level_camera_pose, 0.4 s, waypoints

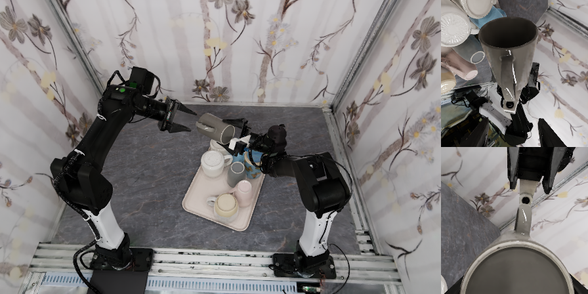R 9 683 529, -95 -10 29, 25 -80 55, 78. L -101 605 516, 86 50 5, 37 -70 61, 51. Camera 921, 0 83 56, 100 0 0
R502671382405490529525420555078 L475651379586550505537430561051

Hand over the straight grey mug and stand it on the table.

R498666382408482536535422552037 L478653378583556506542432561051
